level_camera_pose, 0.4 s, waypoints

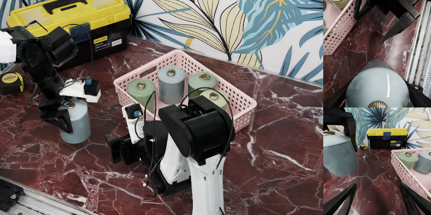R -102 962 973, -53 21 82, 84 1 54, 89. L -229 920 981, 40 91 -9, -21 0 -98, 79. Camera 1060, -1 67 74, 100 1 0
R474741493447521582584501554089 L443730495540591491479500402079

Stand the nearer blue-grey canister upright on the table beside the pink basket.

R474741493447521583584501554089 L444744497538592491479499402038
